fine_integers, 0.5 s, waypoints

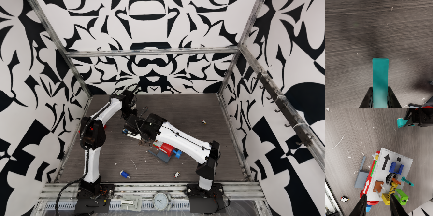R 206 3 258, 38 13 -92, 92 -19 35, 31. L 430 130 85, 6 -18 -98, -10 -98 17, 18. Camera -133 -87 921, 62 1 -78, 0 -100 -2
20633,326,25824,22438,18958,5676,3135,42958,13030,8491,29619,-1459,1036,1780

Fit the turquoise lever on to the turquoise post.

17953,8834,21008,13946,18376,9513,4185,32300,14717,13252,26393,8005,-3739,0
